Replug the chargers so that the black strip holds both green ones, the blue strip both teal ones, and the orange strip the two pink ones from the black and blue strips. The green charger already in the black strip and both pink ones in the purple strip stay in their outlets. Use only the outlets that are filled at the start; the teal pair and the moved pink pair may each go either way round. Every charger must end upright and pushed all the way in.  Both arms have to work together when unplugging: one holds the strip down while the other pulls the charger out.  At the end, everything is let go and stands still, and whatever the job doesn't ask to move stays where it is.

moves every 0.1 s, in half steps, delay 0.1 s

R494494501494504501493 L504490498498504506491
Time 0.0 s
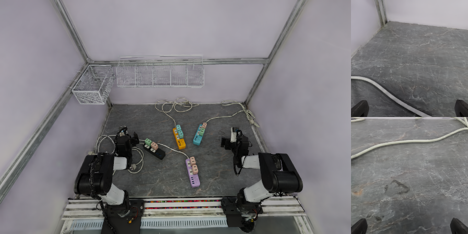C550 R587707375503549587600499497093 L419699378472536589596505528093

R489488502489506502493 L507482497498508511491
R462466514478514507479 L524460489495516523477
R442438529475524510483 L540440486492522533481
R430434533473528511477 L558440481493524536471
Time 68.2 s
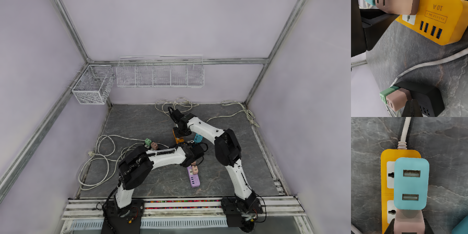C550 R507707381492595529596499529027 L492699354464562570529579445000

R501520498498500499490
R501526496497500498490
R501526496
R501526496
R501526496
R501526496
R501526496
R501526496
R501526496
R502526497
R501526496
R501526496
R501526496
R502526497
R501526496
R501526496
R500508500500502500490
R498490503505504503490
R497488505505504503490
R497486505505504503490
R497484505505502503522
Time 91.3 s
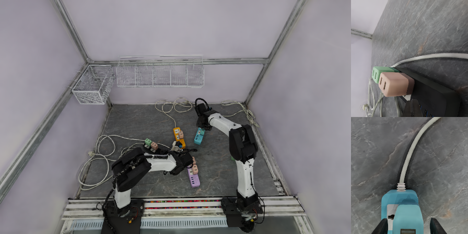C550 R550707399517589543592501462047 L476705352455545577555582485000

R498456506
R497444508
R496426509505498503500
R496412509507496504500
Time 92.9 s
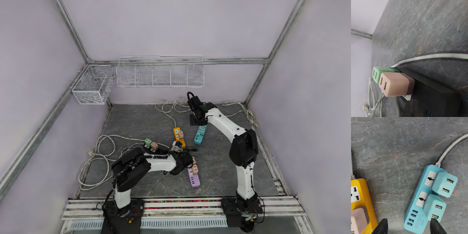C550 R529686389500591541600499504047 L476705352455545577556582485000

R432424477515474510500
R432430477517476511500
R429438477517476511500
R417442474516472513500
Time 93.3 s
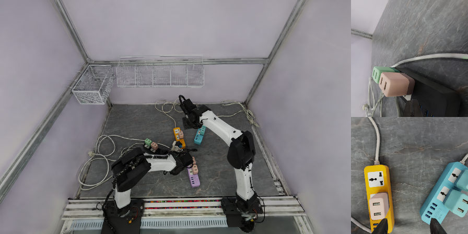C550 R519686384495591541599498516047 L476705352455545577556582485000

R428444479516476513500
R425452479514476512500
R422460480514476512500
R413468476512474510500
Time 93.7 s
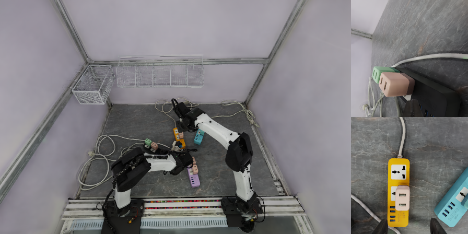C550 R508685379489590541596499528047 L476705352455545577556582485000

R424470481511478512500
R421480482509476511500
R419486485509476511500
R408490483509472511500
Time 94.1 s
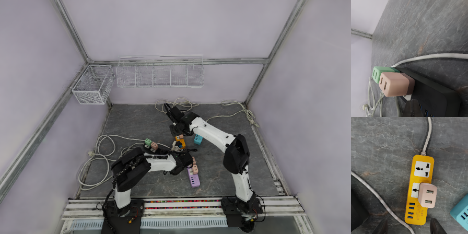C550 R498687373483590540592500539047 L476705352455545577556582485000

R421484486509476511500
R414482484511474512500
R413478486512472515500
R403480484512470515500
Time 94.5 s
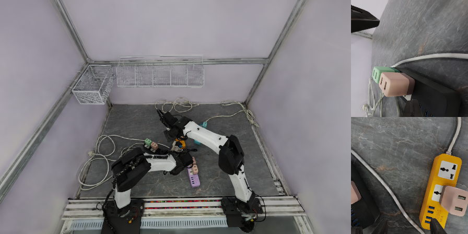C550 R489692368479590537587499550047 L476705352455545577556582485000

R417478488510474514500
R415480487510472514500
R421480489510470514500
R422478492510470514500
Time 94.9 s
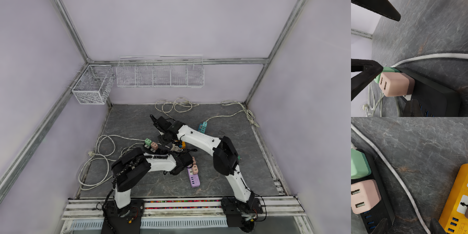C550 R479697364474590534580499561047 L476705352455545577556582485000

R426476489509470515500
R441468495509478515500
R449466498509478515500
R451464501509478515500
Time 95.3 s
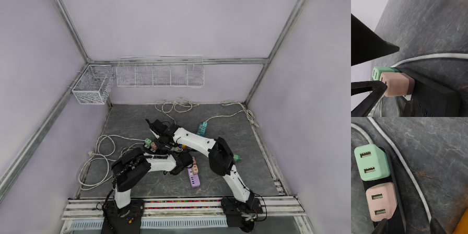C550 R473699362470590531572500569047 L476705352455545577556582485000

R451468501510476514500
R452472500508478513500
R452468497508478513500
R453468498507480514500
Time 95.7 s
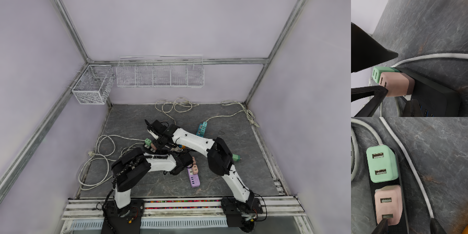C550 R470701361467590529566500575047 L476705352455545577556582485000

R460468500507484514500
R462472499507480512500
R462474499507478512500
R467474500507480512500
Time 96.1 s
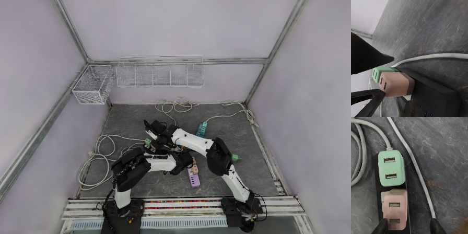C550 R468701361464589528561500579047 L476705352455545577556582485000

R470474502505486511500
R474474502505490511500
R476472503505492511500
R476466503505494511500
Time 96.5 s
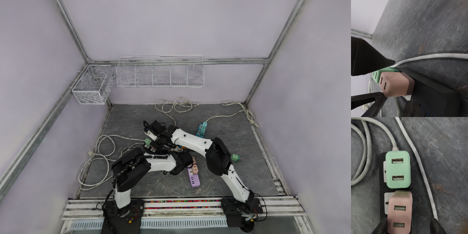C550 R467702360463589526558500582047 L476705352455545577556582485000

R477464506507496512500
R478466505505496511500
R483472503504498508500
R489480502503498507500
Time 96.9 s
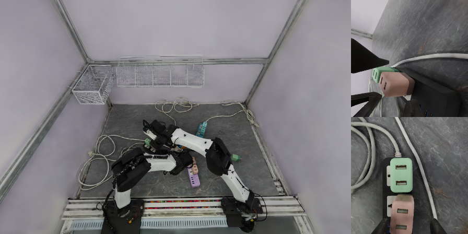C550 R465699361460588527556501583047 L476705352455545577556582485000

R494488501
R498494499
R501496498
R503496499
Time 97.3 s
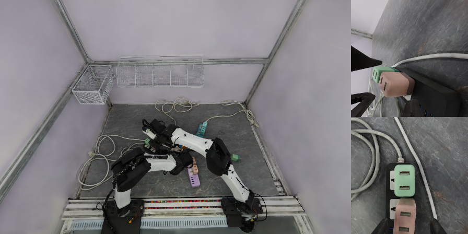C550 R464698361458587527556501583047 L476705352455545577556582485000

R503496499
R503496499
R503496499
R503496499
R503496499
R503496499
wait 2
R499508497 L498510503
R496518495 L497518508
R493532496502500501500 L495530511
R491536496 L497536515
R489534498 L496538517
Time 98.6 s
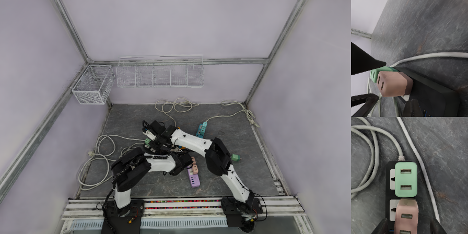C550 R464703360459587526555501583047 L475706353456545578557581486000

R489524502 L497540512496500502500
R491518506 L496540507492500504500
R494520506 L496540502491500506500
R498524503 L496538499491500506500
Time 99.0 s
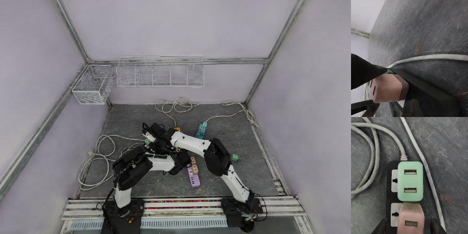C550 R463704360457586527555501584047 L474709354455545577557581486000

R499522502 L492538497489502505500
R500520500 L491538496487502506500
R499518502 L491536496487502506500
R500518500 L497528498489500505500
